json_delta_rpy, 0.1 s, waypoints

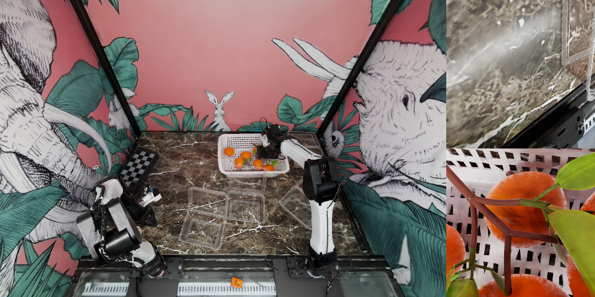R 513 -162 68, 40 19 -90, 14 -98 -15, 53. L 140 330 97, -18 -51 -84, -27 -80 54, 15. Camera -122 61 882, 64 -1 -77, 0 -100 1

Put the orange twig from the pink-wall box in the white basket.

{"right": {"position": {"x": 9.8, "y": 0.3, "z": 2.7}, "rotation": {"roll": 0.0, "pitch": -2.7, "yaw": -0.5}, "grip": 0.51}, "left": {"position": {"x": 0.6, "y": -0.7, "z": -0.4}, "rotation": {"roll": 0.5, "pitch": 0.0, "yaw": 0.1}, "grip": 0.17}}
